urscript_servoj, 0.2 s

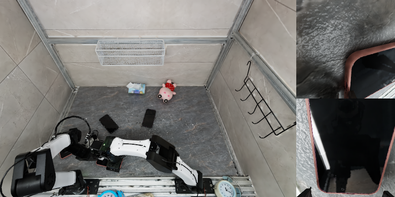R joints 75 129 104 -67 1 -4, 116 109 36, 0 -1 -100, 98 -20 0, 73. L joints 11 77 31 -57 27 24, 140 254 20, -12 -48 -87, -15 -85 50, 13. Camera -117 -57 888, 64 -1 -77, -1 -100 0
servoj([1.3093, 2.2449, 1.8153, -1.1616, 0.0136, -0.0763]) # right
rq_move(50) # right
servoj([0.1851, 1.3439, 0.5478, -0.9926, 0.4739, 0.4252]) # left
rq_move(219) # left

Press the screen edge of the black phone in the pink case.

rq_move(48) # right
servoj([0.1801, 1.3412, 0.5626, -0.9782, 0.5416, 0.4451]) # left
